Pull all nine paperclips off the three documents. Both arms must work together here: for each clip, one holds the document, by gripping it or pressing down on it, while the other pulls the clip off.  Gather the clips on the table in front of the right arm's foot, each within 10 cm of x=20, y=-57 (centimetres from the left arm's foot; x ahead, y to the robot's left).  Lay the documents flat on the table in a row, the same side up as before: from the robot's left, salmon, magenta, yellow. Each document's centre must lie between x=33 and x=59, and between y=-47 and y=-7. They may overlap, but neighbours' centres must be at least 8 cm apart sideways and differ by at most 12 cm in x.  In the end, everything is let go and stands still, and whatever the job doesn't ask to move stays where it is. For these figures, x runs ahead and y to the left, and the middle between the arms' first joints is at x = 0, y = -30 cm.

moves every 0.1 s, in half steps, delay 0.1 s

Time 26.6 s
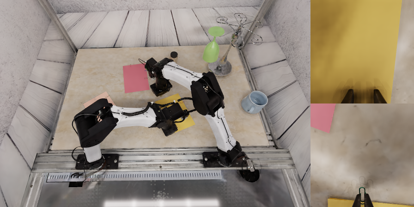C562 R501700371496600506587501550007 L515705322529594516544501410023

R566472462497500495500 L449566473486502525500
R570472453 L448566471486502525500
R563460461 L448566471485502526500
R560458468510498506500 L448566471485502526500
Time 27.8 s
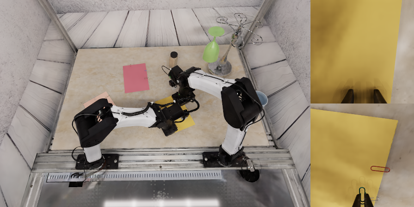C562 R530697351499600502587500549007 L515705322529594516544501410023

R566486458507498505500 L450566470486504525500
R550482471506498503500 L449566468485504526500
R548482472509498504500 L450566470485504526500
R553486464506496503500 L448566471485502526500
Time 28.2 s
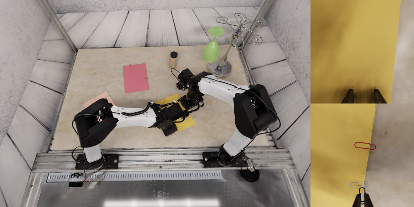C562 R539696346498600504587500548007 L515705322529594516543502410023

R571490446 L449566468485502526500
R553488460 L449566468485500526500
R550488462 L450566470485500526500
R554492457 L448566471485500526500
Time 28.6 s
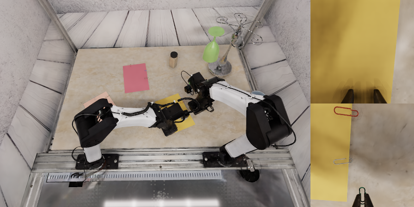C562 R548696340498600505588499548007 L515705322529594516543502410023

R568494445 L448566471485500526500
R551490459 L448566471485500526500
R548492458503494501500 L448566471485500526500
R552496454501494502500 L448566471485500526500
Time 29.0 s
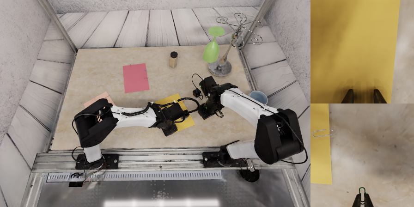C562 R558695334498600506588499548007 L515705322529594516543502410023

R564500443 L448566471485500526500
R547496456 L448566471485500526500
R537506459498492501500 L448566471485500526500
R532514462498492501500 L448566471485500526500
